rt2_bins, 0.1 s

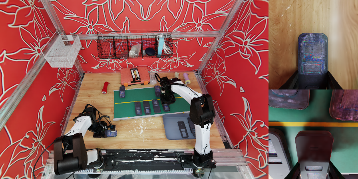R 377 -161 55, -2 -1 -100, 10 -99 0, 47. L 169 276 24, -2 -35 -94, -100 1 1, 47. Camera -99 63 864, 61 2 -79, 0 -100 -2

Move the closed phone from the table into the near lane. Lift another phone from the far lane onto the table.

0 128 128 128 128 128 128 246 128 128 126 128 128 128 248
